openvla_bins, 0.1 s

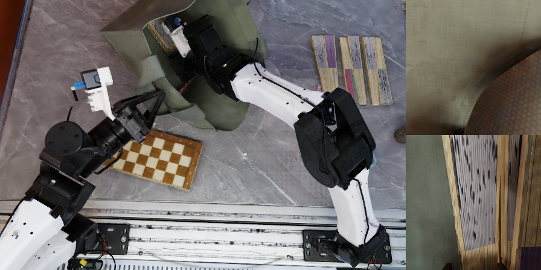R -66 -206 837, -54 -34 77, 74 -63 24, 33. L -87 -73 620, 71 -67 24, 46 17 -87, 18. Camera 817, -1 -31 -95

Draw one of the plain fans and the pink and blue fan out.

130 129 125 128 128 128 91 127 127 129 128 125 125 0
